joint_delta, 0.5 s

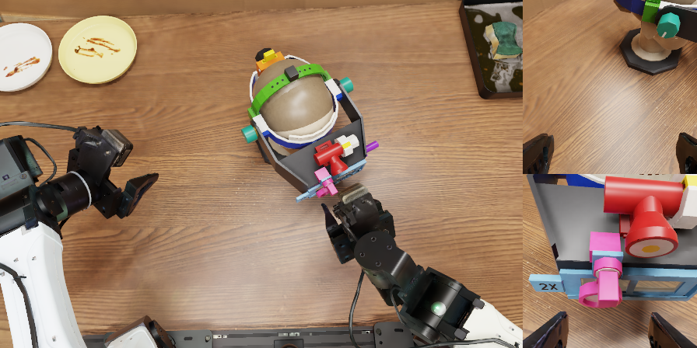R joints 50 44 20 -9 25 9, 233 -88 149, 82 32 -47, 41 -90 10, 49. L joints 27 71 58 -52 51 59, 294 251 222, 58 -57 -57, -70 -71 0, 76. Camera 36 34 888, 33 1 -94, -3 -100 -3

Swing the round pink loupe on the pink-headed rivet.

R508502504485501509501 L500500500500500500501
